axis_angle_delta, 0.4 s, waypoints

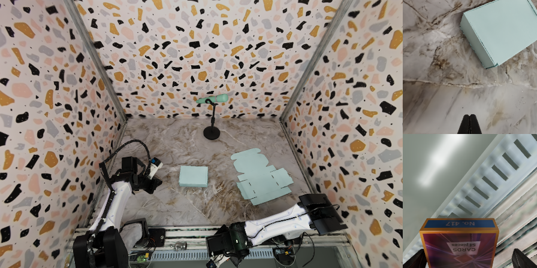R -41 -67 28, 2 2 -100, 77 64 3, 83. L 215 245 99, 34 -51 -79, -54 -79 28, 0. Camera -129 63 868, 65 -3 -76, -2 -100 2

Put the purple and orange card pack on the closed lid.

right position: 0.3 -0.3 -1.3; rotation: -0.34 0.00 -0.94 0.9; gripper: 8.4
left position: 0.0 0.0 0.0
